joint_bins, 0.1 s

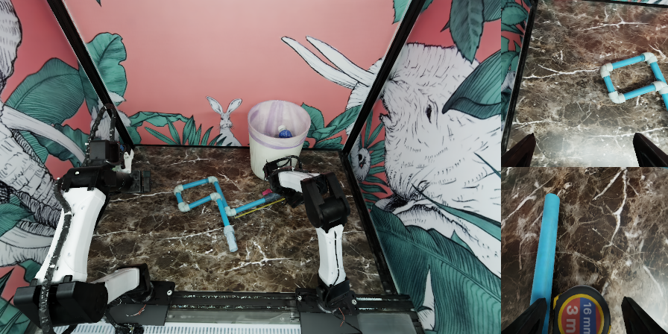R joints 24 120 79 -45 42 87, 402 -245 44, 32 -59 -75, -89 -45 -3, 70. L joints 9 62 72 -65 0 0, 263 342 268, 56 8 -83, 14 -99 0, 92. Camera -175 -42 882, 65 1 -76, 4 -100 2

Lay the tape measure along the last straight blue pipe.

128 129 129 127 128 128 195 128 128 128 128 128 128 255
